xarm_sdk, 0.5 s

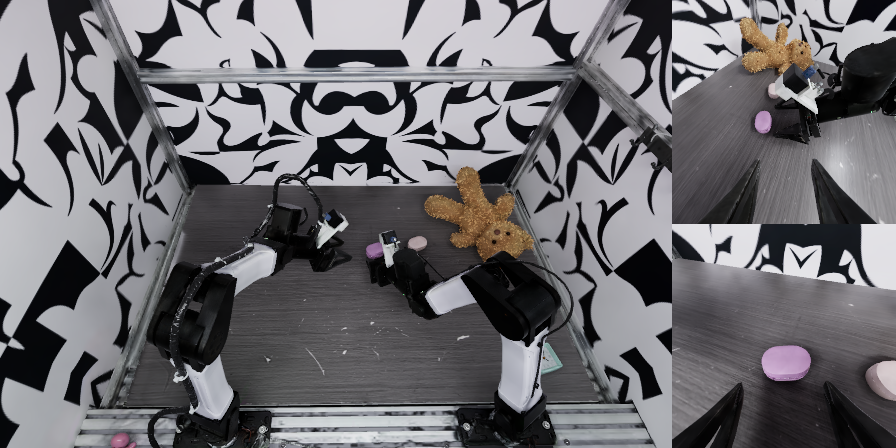R 424 -73 39, 82 30 -49, 35 -94 0, 80. L 380 42 144, 24 -85 -47, -94 -33 12, 54. Camera -115 73 879, 62 -1 -78, -1 -100 1
right.set_servo_cartesian([424.4, -72.9, 39.5, 179.6, -60.7, 20.7])
right.set_gripper_position(718)
left.set_servo_cartesian([379.9, 42.4, 144.1, 166.4, -60.8, -58.6])
left.set_gripper_position(489)

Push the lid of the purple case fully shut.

right.set_servo_cartesian([444.8, -67.0, 18.1, 179.7, -60.6, 22.1])
right.set_gripper_position(724)
left.set_servo_cartesian([379.8, 42.4, 144.1, 166.4, -60.8, -58.6])
left.set_gripper_position(492)
